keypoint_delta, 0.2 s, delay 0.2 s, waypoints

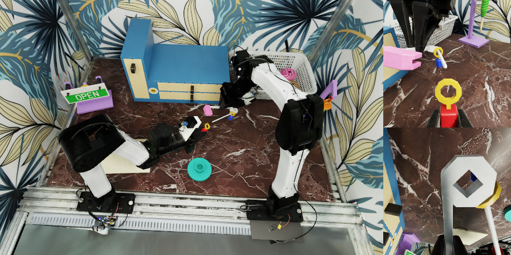R 136 711 530, -42 91 0, 26 12 -96, 7. L 58 730 426, 86 18 48, 49 1 -87, 15. Camera 848, 2 86 52, 100 -2 0

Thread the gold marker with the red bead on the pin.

R500500500502502494498500506 L510494506495485515510485489
